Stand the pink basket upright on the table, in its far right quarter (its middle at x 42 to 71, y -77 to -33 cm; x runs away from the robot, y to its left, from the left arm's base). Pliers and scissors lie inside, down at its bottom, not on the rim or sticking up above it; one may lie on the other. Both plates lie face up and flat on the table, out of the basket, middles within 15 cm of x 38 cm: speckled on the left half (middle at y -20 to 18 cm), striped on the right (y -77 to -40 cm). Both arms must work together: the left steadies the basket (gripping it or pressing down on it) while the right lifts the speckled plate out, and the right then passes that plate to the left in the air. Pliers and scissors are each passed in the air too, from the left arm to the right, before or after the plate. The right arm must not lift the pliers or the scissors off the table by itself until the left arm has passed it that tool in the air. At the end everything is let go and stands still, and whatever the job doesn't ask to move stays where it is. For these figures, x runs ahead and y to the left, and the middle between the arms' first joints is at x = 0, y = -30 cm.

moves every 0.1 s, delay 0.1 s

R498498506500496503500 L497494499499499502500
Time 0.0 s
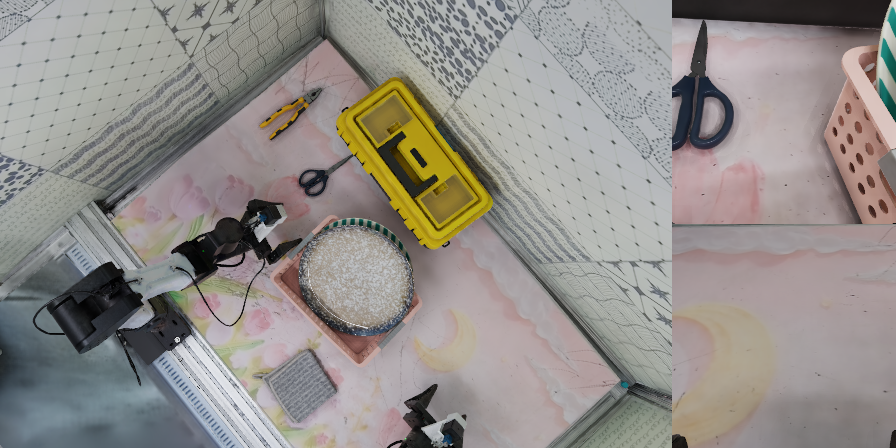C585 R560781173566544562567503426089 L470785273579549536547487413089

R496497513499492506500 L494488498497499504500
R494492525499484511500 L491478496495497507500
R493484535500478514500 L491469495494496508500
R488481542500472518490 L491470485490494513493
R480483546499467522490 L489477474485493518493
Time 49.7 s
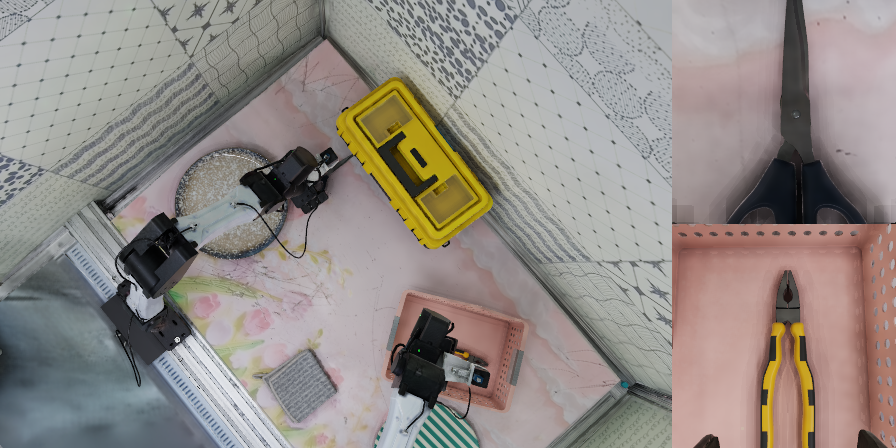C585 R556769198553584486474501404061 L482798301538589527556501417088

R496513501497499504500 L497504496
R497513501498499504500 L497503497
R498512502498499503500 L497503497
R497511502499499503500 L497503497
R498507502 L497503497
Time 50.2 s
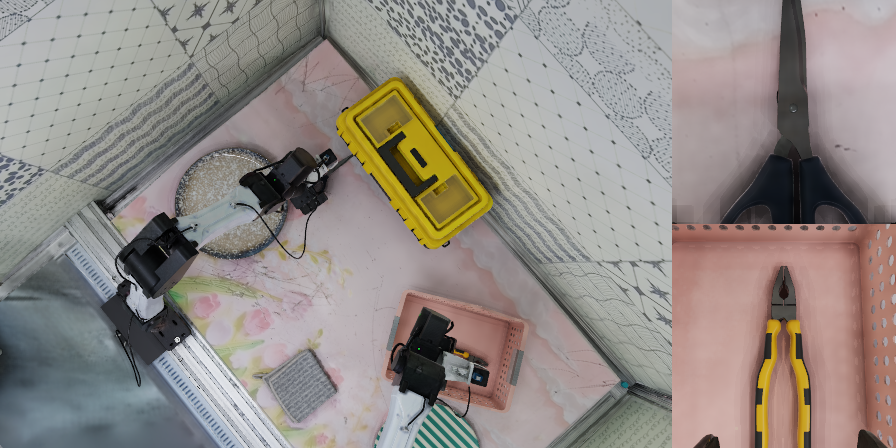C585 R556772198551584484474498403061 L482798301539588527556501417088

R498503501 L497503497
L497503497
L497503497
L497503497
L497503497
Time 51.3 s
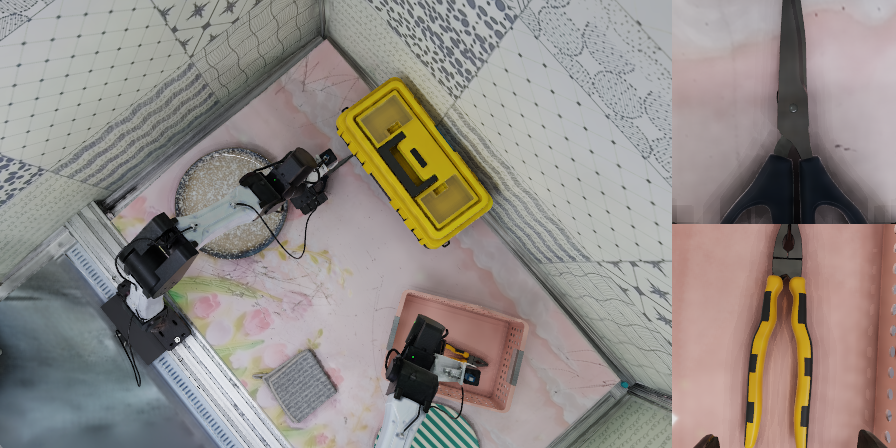C585 R549775198544590501482510402061 L482798301539588527556501417076

R477468543545482506500 L497493497499500501460
R477469547546481506500 L497484497499500501460
R476469548547480506500 L498469496498499501460
R475465549549480506500 L499453495498499499460
R474459549550479506500 L504445486493498494490
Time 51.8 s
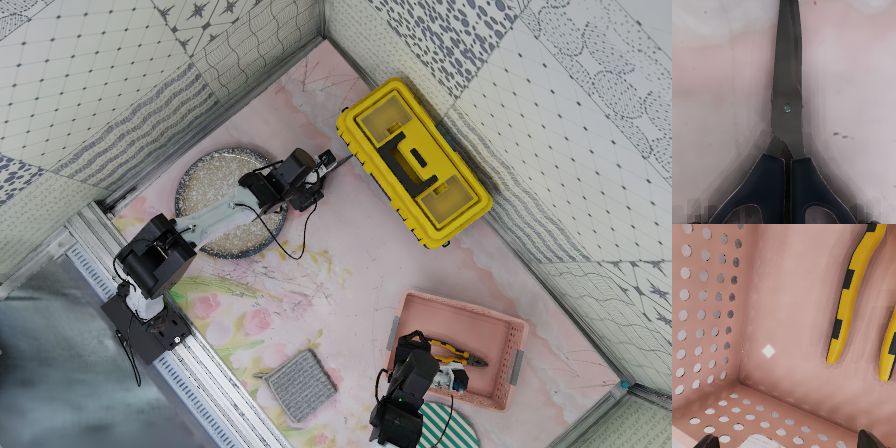C585 R538773207528583549496552415061 L480797298535591524556500417067

R474454550552479505500 L510442479490496488490
R473449549553479505500 L519440468485494480490
R472446546553480506500 L525442459480492475490
R473443543552481505500 L528444447474491471490
R472446540550480505500 L529448439470491468490
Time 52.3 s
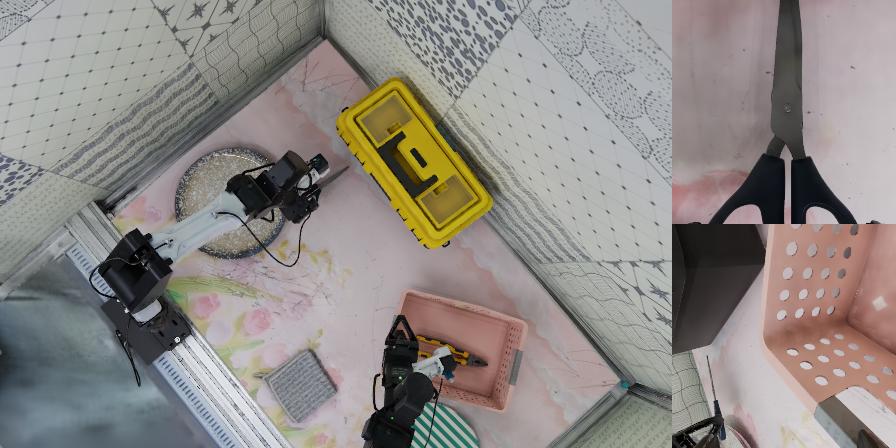C585 R530768220507549587501587450061 L480785285544589506560476424067

R474454533544482505500 L532447437468491466490
R475456526539484504500 L538443440468491463490
R478455519533487502500 L544438445469492460490
R480456514529489500500 L547435448469492458490
R485463508521492499500 L549433452471494458490
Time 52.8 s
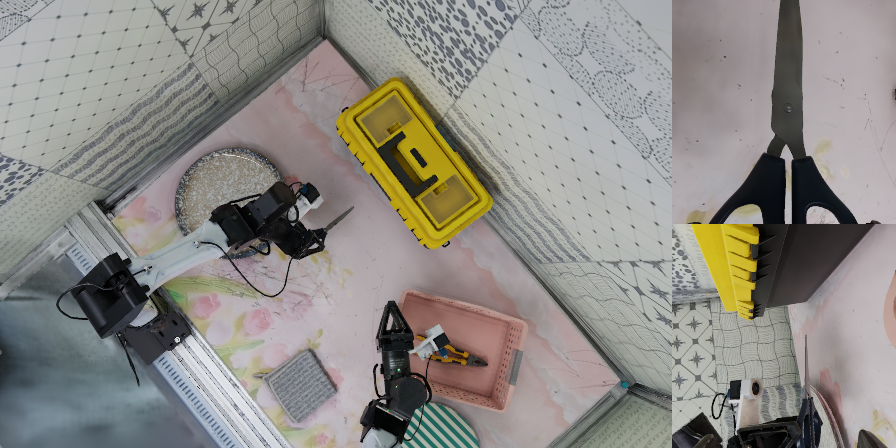C585 R524763229491515598498599484061 L485779258568570479556432453067

R489471504515494498500 L551430455472495457490
R492477502511496498500 L552427461475497458490
R493481501508496498500 L550424465477497458490
R493485501507497499500 L547427471480498461490
R493487501506497499500 L541433473481499464490
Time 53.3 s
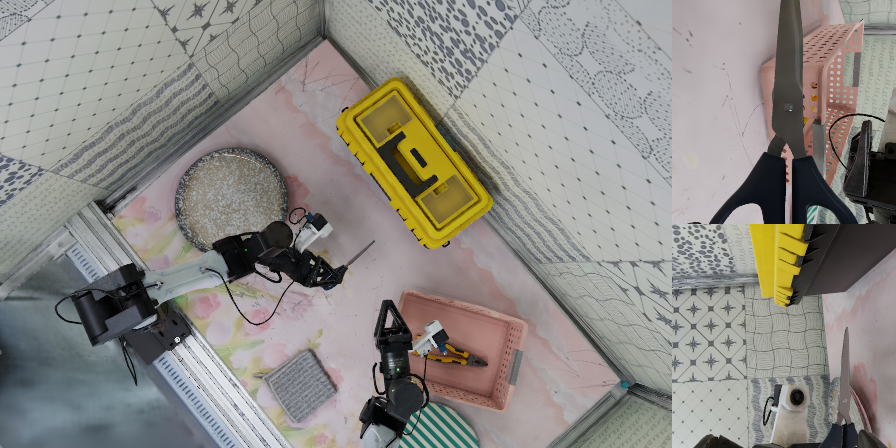C585 R523758230488507599499600493061 L498771239587536466532407485067

R494489501505498499500 L534438479484500468490
R496493501503498499500 L528440484488499470490
R498497500 L520445494493499475490
L513451500497498479490
L509457503500498482490
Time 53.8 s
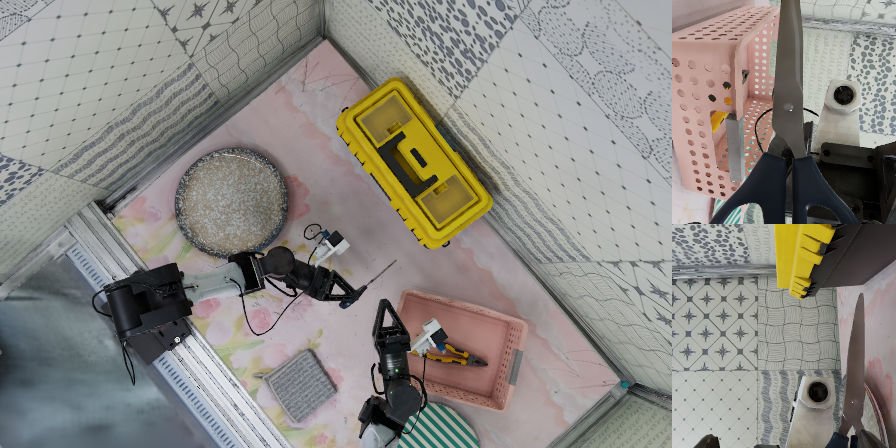C585 R521755231486502599500600498061 L506764231592514462516401502067

L507463503502499485490
L506467503502499487490
L506470503502499488490
L506472502502500489490
L505475502503500490490
